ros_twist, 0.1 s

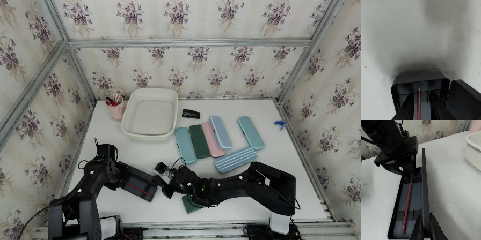R 199 157 87, 39 84 -38, 90 -44 -4, 8. L 229 317 26, 27 -7 -96, 86 -44 27, 19. Camera -147 67 878, 64 -2 -77, -2 -100 1

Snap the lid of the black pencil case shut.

right_twist: {linear: {x: 0.000, y: 0.000, z: 0.000}, angular: {x: 0.00, y: 0.00, z: 0.00}}
right_gripper: {position: 0.000}
left_twist: {linear: {x: -0.010, y: -0.016, z: 0.130}, angular: {x: 0.26, y: 0.06, z: 0.08}}
left_gripper: {position: 0.020}
